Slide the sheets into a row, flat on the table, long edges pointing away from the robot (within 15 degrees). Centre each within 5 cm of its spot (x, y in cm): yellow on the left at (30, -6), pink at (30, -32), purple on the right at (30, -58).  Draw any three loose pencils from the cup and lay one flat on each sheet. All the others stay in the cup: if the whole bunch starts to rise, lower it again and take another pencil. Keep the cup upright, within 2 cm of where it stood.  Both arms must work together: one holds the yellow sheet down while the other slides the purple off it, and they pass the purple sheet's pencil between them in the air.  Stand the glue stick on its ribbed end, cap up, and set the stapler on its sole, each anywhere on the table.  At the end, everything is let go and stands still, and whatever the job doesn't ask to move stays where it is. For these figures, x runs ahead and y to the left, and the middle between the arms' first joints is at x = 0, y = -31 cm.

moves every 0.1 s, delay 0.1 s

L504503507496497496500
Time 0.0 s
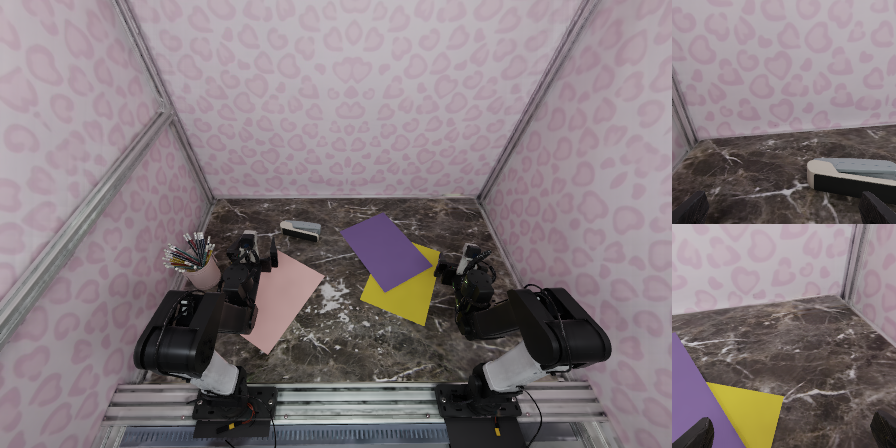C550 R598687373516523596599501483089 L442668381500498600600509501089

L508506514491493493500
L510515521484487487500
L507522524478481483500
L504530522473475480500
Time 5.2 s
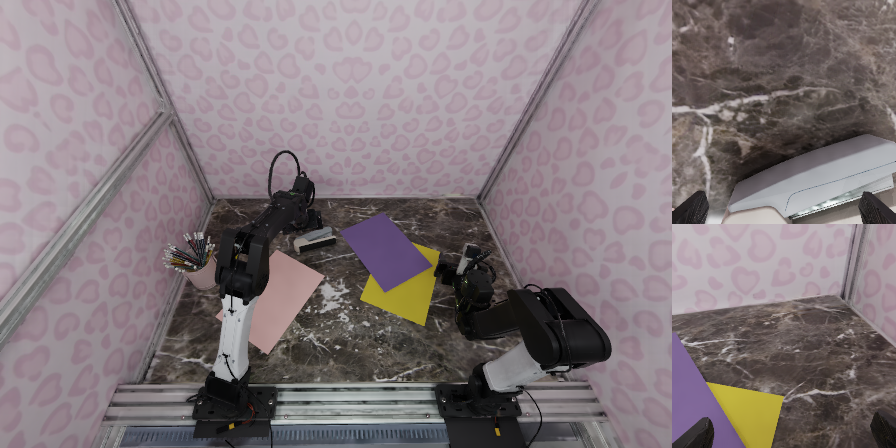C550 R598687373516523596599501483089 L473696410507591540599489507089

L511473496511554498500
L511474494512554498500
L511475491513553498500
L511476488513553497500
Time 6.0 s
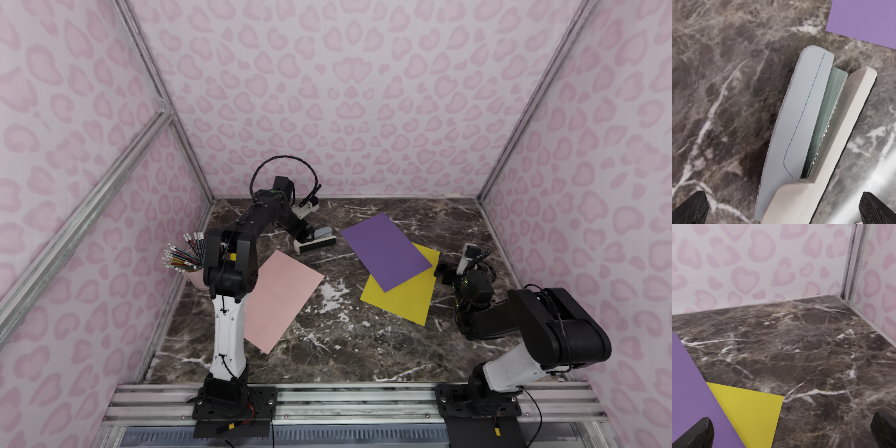C550 R598687373516523596599501483089 L474695405538589526565495424089

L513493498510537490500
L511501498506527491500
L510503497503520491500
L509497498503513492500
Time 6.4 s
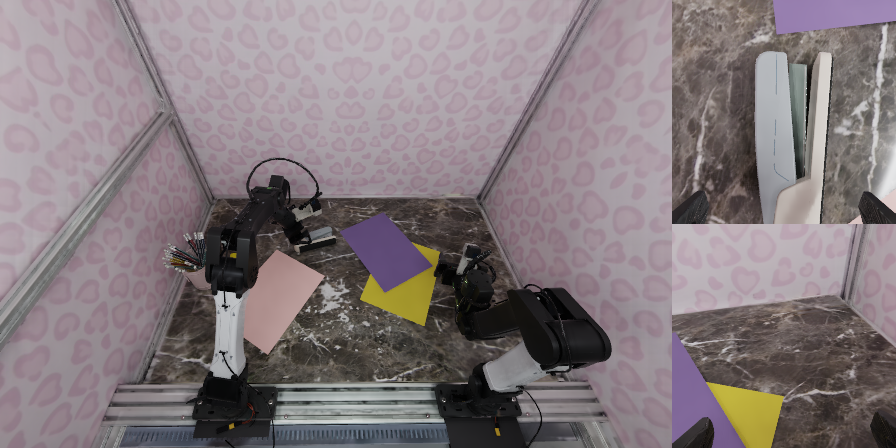C550 R598687373516523596599501483089 L476696405547586518538499407089

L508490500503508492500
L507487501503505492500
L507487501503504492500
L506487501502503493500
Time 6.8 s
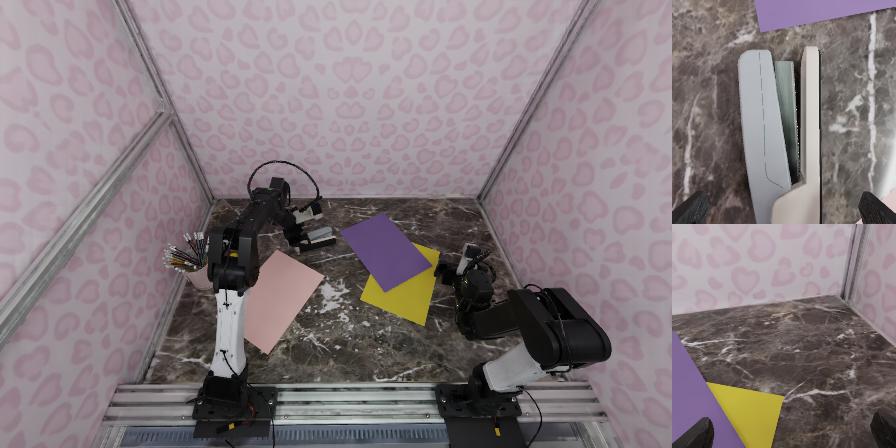C550 R598687373516523596599501483089 L476698404549586515532499405089

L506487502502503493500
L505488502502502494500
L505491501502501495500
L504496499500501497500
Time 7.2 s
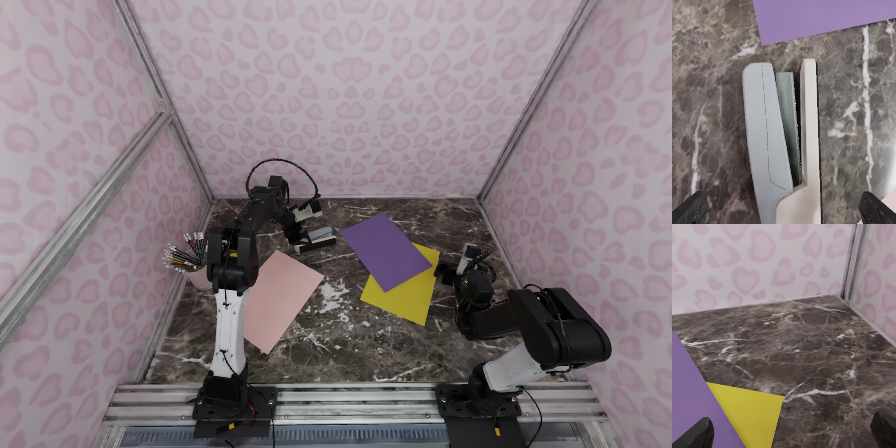C550 R598687373516523596599501483089 L477696405553583516530499405089

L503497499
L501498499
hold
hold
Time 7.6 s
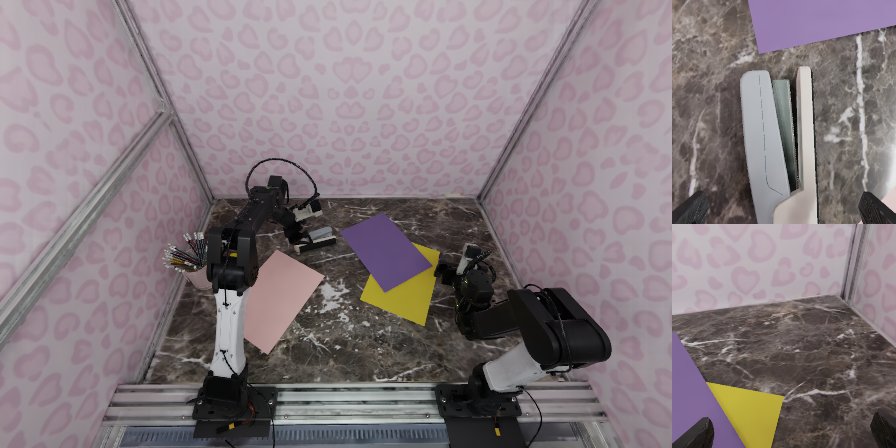C550 R598687373516523596599501483089 L478695405555582515529498404089

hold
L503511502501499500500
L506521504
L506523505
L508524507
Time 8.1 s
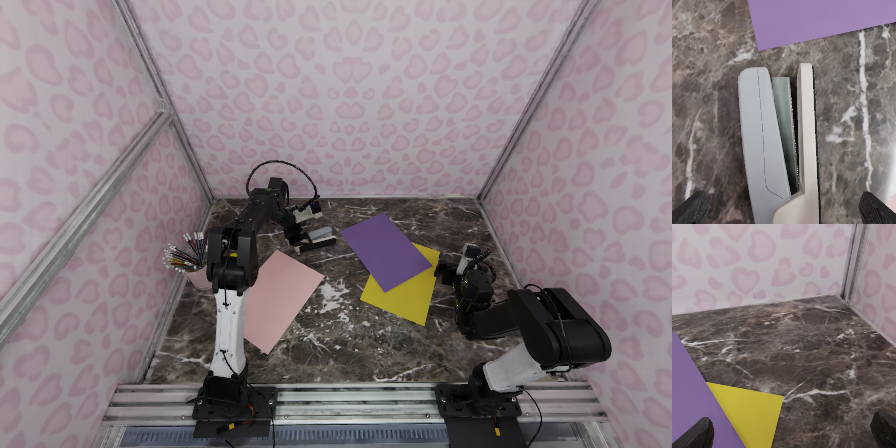C550 R598687373516523596599501483089 L478697405555582516529499404089

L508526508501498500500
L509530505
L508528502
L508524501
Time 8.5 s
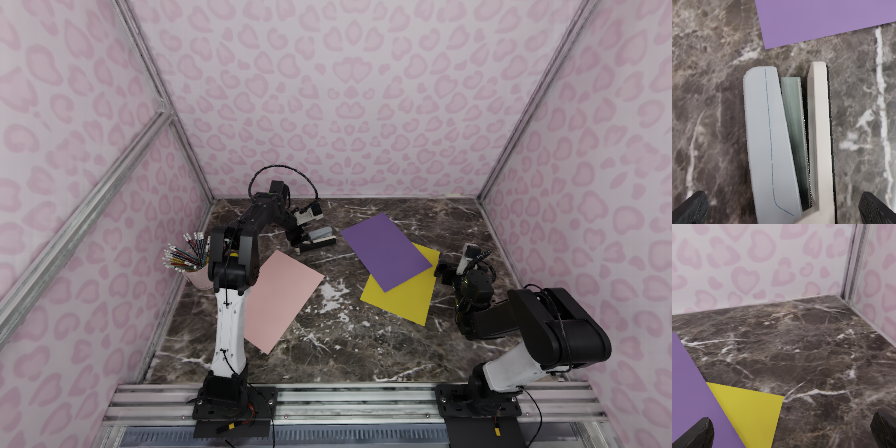C550 R598687373516523596599501483089 L479701407555581518530501405089

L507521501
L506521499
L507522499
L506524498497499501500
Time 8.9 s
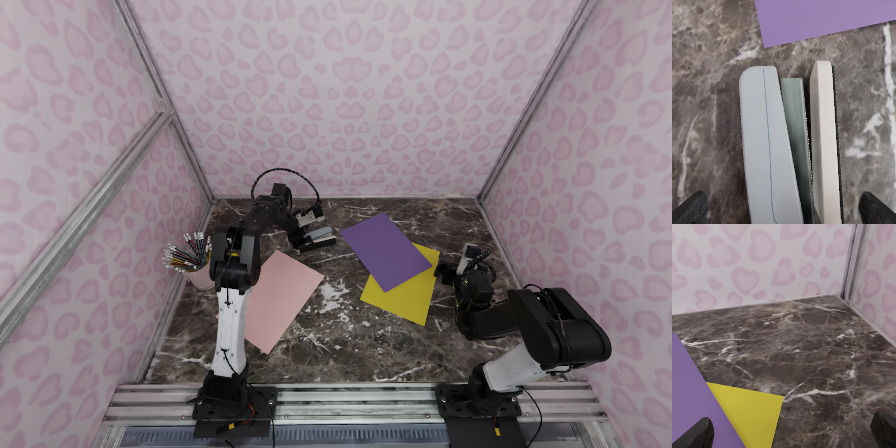C550 R598687373516523596599501483089 L480704407556581519530501405089

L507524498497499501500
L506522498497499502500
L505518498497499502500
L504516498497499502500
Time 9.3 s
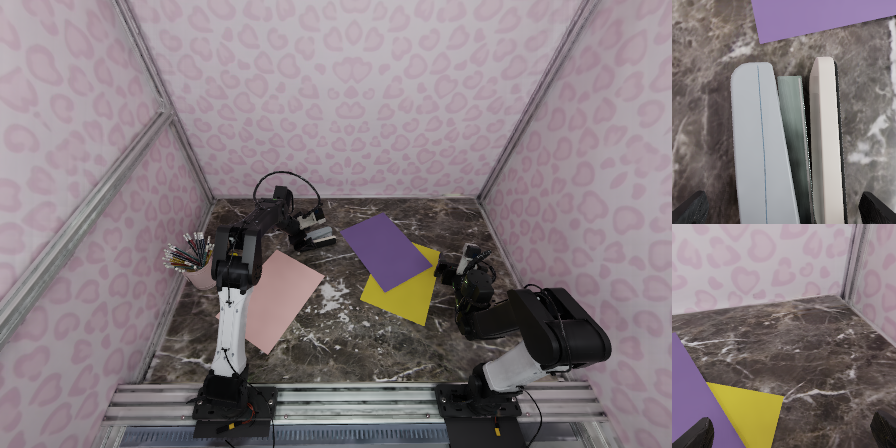C550 R598687373516523596599501483089 L481706407556581518530500405089

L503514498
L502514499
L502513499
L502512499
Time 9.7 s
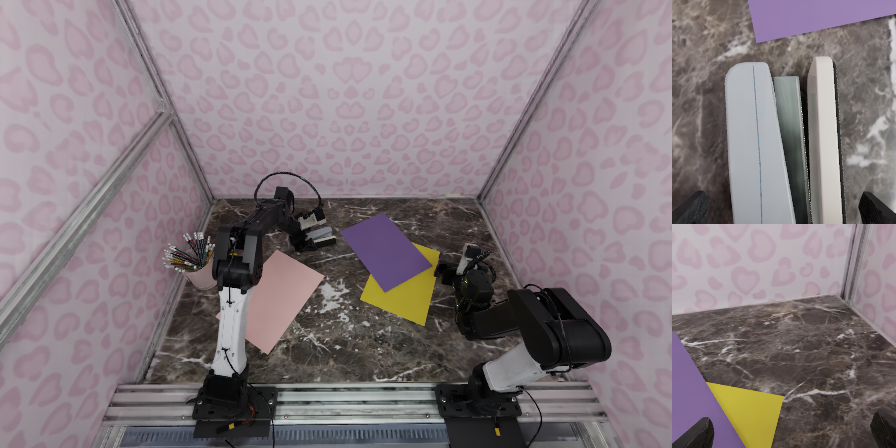C550 R598687373516523596599501483089 L482708406555582517530499405089

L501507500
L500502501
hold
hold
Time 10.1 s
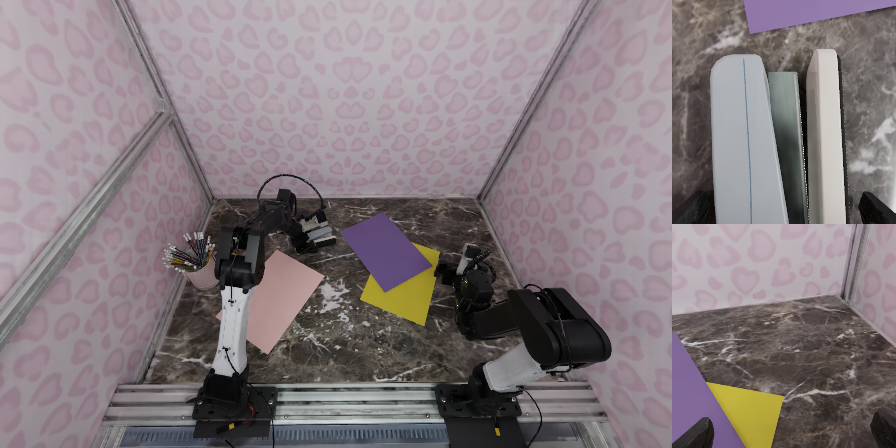C550 R598687373516523596599501483089 L482710406554582516531498405089

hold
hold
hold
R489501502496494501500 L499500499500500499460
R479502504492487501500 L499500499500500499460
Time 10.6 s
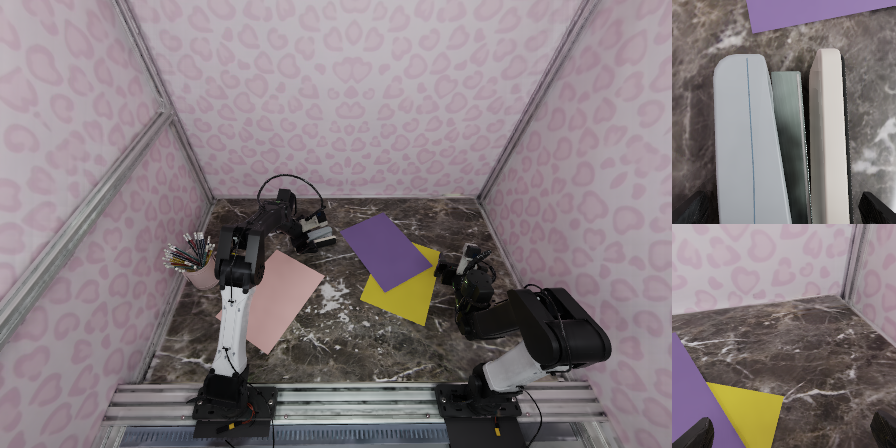C550 R598688373516523596599501484089 L482710406554583516531499405080

R463509502483478502500 L500499499500500499460
R452516499476471503500 L500499500501501500460
R445521494470467503495 L500499500501501500460
R441525488465465502495 L499499500501500500460
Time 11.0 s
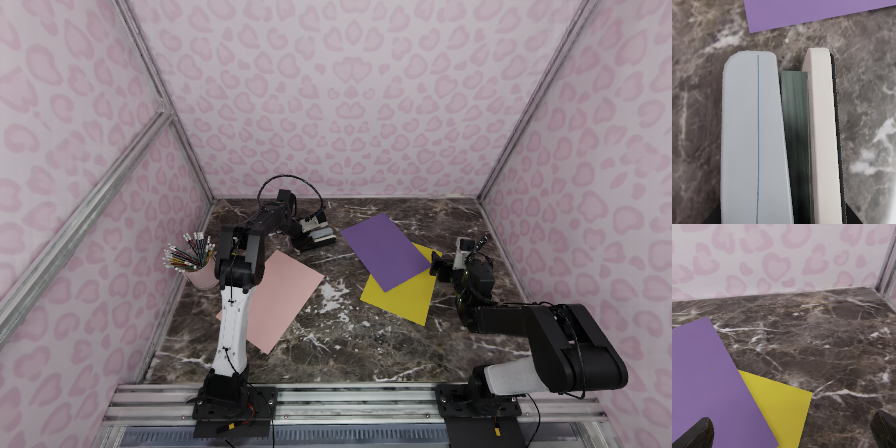C550 R590686376498534594600502501088 L482711406554582516531498405052

R441518485465465502493 L498486499507506499460
R443509484467466501495 L497473497513512497490
R445501481468468501493 L504457496524521495490
R446498479468469501500 L510442497533527493490
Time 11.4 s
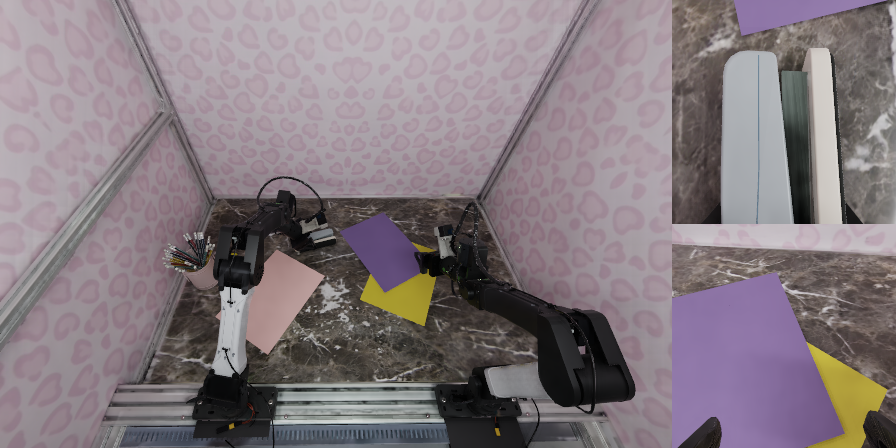C550 R574684377470556577595508531079 L482710404555582516525502403052

R446499476467470501494 L523433495541530491490
R448500474466470501500 L535426494546531488490
R449498471465471501500 L548430488548532488490
R450495470466471502500 L559437483547532488490
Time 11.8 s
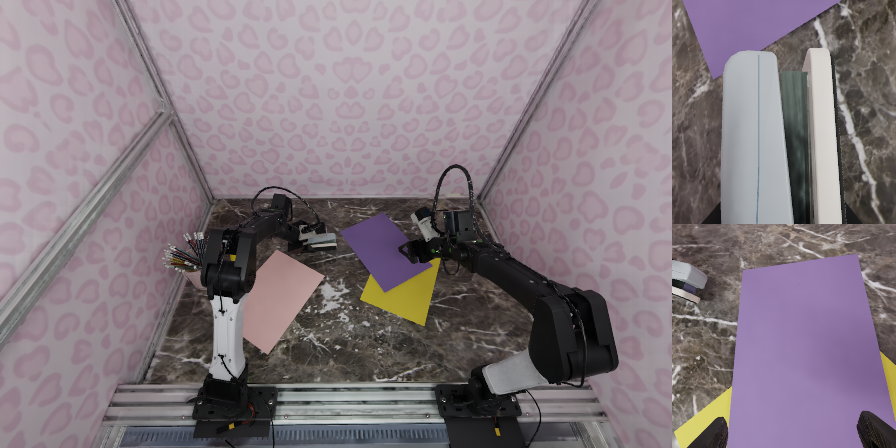C550 R559678378452572551583518553072 L485702398562575522502527404052

R451495471467473503500 L566447477546533488490
R452496471467474503500 L567452475545533487490
R457501473469476504500 L562457475542531487490
R462505473471478505500 L559458475540529487490
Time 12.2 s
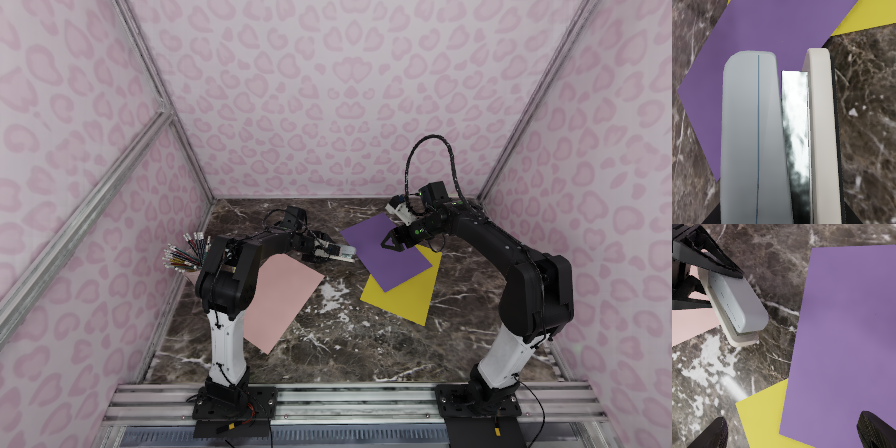C550 R543673379442579518567534566072 L503698386574563522477555420052

R470511475474482505500 L552460478534525488490
R474514479477485504500 L546462480528521489490
R481511482482489504500 L532461492522514490490
R487508483486492503500 L519461501517509491490
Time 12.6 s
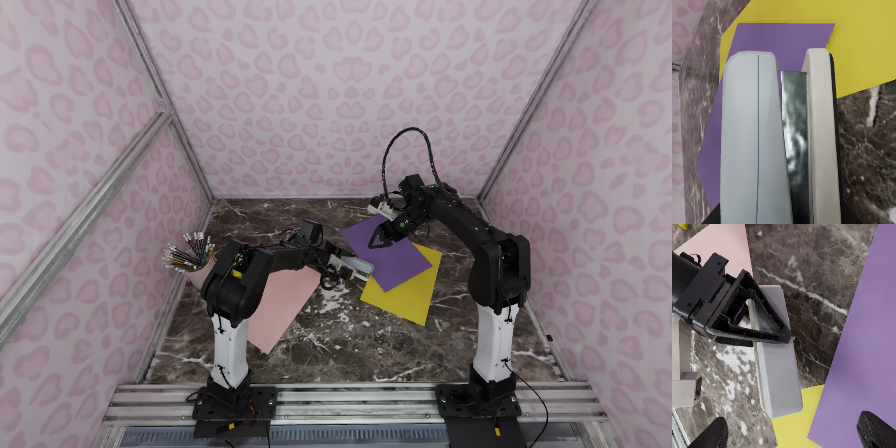C550 R534676379439579494555548568072 L517699375581556517463571440052

R493503483490495503500 L511460506513506491490
R495499486492497502500 L508462508511504492490
R496498488494497502500 L507462507510504492490
R496499489494497502500 L507463507510504492490
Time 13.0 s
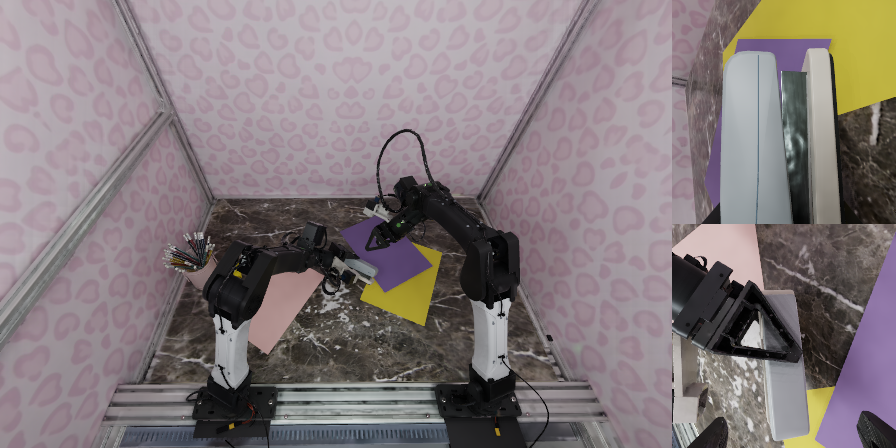C550 R532678377438578488553552567072 L519698374582554516462574445052

R496500489494497502500 L507466507509503492490
R495501489494498502500 L505475507507502494490
R496501490495498502500 L503487506504501497490
R497501493497499502500 L500496504
